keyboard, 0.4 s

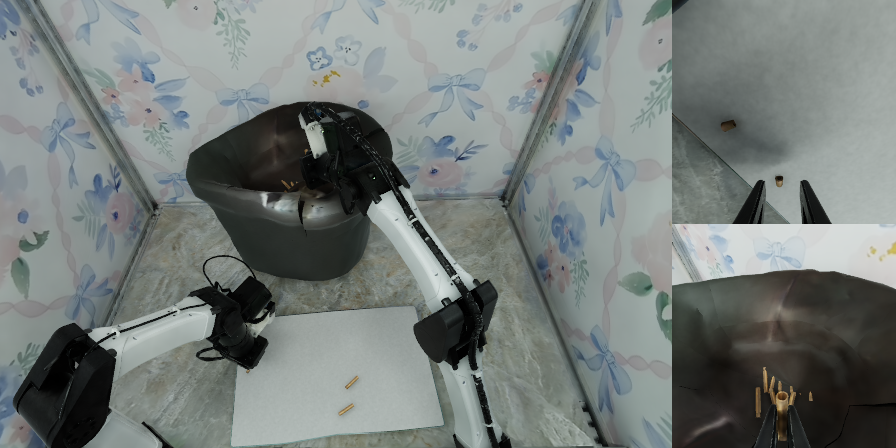R -76 500 624, -49 42 77, 85 2 53, 6. L -232 836 333, 3 100 2, 90 -2 -44, 25. Camera 876, -3 75 66, 100 4 0

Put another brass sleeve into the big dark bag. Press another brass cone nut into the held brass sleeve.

R> a8 f16 w14 x6
